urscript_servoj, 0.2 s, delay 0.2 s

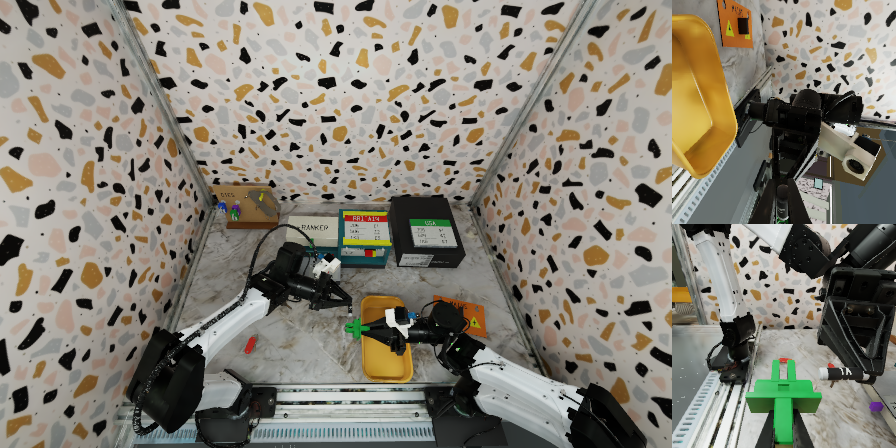R joints 41 52 14 34 -46 -3, 127 -29 211, 4 100 -5, 100 -4 0, 11. L joints -29 78 48 -9 68 -55, 199 16 225, -19 -95 -24, -1 -24 97, 9. Camera -100 59 905, 63 -2 -78, -1 -100 2
servoj([0.7184, 0.9127, 0.2416, 0.5973, -0.8058, -0.0557]) # right
rq_move(226) # right
servoj([-0.5126, 1.3627, 0.8388, -0.1605, 1.1840, -0.9643]) # left
rq_move(232) # left

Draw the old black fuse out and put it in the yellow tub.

rq_move(239) # right
servoj([-0.5132, 1.3615, 0.8301, -0.1583, 1.1900, -0.9694]) # left
rq_move(242) # left
